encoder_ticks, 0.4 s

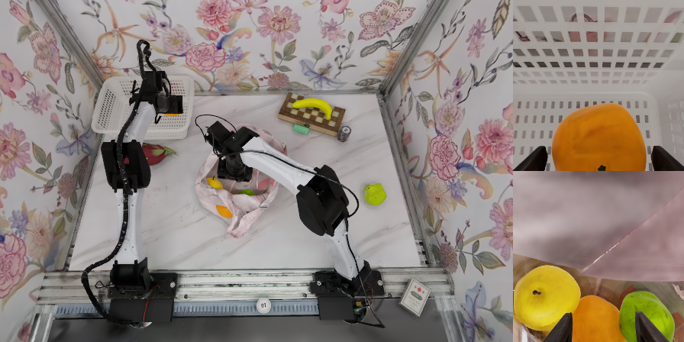R joints 47 125 110 -64 -1 52, 318 39 102, 12 15 -98, -8 -98 -16, 49. L joints 0 153 137 -36 0 -1, 655 302 51, 62 1 -78, 1 -100 0, 85. Camera -89 -37 931, 46 0 -89, -1 -100 -1
2578,3467,3301,1320,2035,2642,49,2043,3788,3608,1641,2045,2040,85

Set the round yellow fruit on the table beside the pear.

2573,3458,3279,1346,2009,2643,88,2043,3760,3591,1632,2045,2041,85
